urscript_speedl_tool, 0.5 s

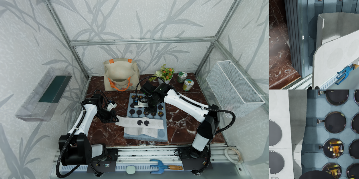R 66 700 346, -23 97 3, 7 -1 100, 34. L -142 732 287, 62 78 -7, 78 -63 -7, 0. Camera 881, -3 80 60, 100 3 0

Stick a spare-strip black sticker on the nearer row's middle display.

speedl(in_tool([0.017, 0.053, 0.145, 0.01, -0.16, 0.00]), a=5) # right
rq_move(172) # right
speedl(in_tool([0.000, 0.000, 0.000, 0.00, 0.00, 0.00]), a=5) # left
rq_move(255) # left
